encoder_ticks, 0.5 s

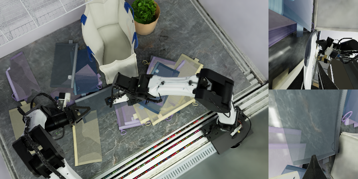R joints 44 117 76 -30 0 -40, 327 2 18, 25 24 -94, 96 -15 22, 0. L joints 6 135 83 -72 70 33, 346 184 41, -10 -96 -27, 3 -28 96, 25. Camera 102 87 1010, 22 -13 -97, -51 -86 0
2544,3376,2916,1712,2047,1589,0,2120,3589,2992,1233,2843,2427,25

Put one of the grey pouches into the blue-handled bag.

2543,3380,2907,1708,2046,1588,0,2128,3593,3000,1204,2858,2475,8
